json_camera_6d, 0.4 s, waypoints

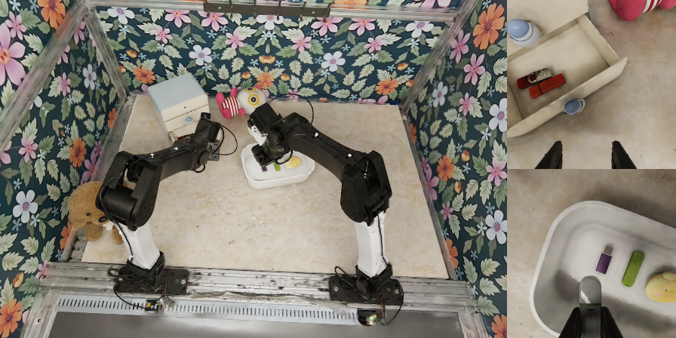R 36 -35 1004, -19 27 94, 84 -44 30, 14. L -164 -75 1063, -7 -17 98, 99 8 9, 41. Camera 944, 2 -54 -84
{"right": {"position": [0.036, -0.035, 1.004], "rotation": [-0.499, -0.855, 0.139, 0.844, -0.444, 0.299], "gripper": 0.014}, "left": {"position": [-0.164, -0.075, 1.063], "rotation": [0.096, -0.982, -0.163, 0.993, 0.083, 0.088], "gripper": 0.041}}

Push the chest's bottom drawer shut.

{"right": {"position": [0.041, -0.041, 1.055], "rotation": [-0.454, -0.886, 0.093, 0.863, -0.412, 0.293], "gripper": 0.000}, "left": {"position": [-0.175, -0.081, 1.093], "rotation": [-0.158, -0.875, -0.458, 0.923, -0.295, 0.246], "gripper": 0.046}}
